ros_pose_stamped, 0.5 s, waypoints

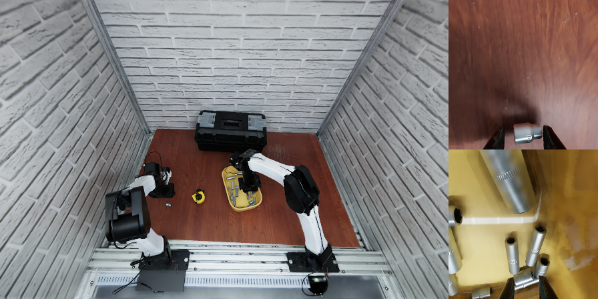R 292 -69 50, -15 -15 -98, 8 -99 14, 21. L 293 342 22, 24 -15 -96, -2 -99 15, 36. Camera -113 66 891, 63 0 -78, 1 -100 1
right_pose: {position: {x: 0.2923, y: -0.0689, z: 0.0501}, orientation: {x: 0.994, y: 0.035, z: -0.079, w: 0.074}}
right_gripper: {position: 0.0214}
left_pose: {position: {x: 0.2927, y: 0.3424, z: 0.0223}, orientation: {x: 0.990, y: -0.001, z: 0.122, w: 0.077}}
left_gripper: {position: 0.0361}

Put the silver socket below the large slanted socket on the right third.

right_pose: {position: {x: 0.3026, y: -0.0580, z: 0.0195}, orientation: {x: 0.997, y: 0.041, z: -0.046, w: 0.050}}
right_gripper: {position: 0.0212}
left_pose: {position: {x: 0.2926, y: 0.3423, z: 0.0223}, orientation: {x: 0.990, y: -0.001, z: 0.121, w: 0.077}}
left_gripper: {position: 0.0360}
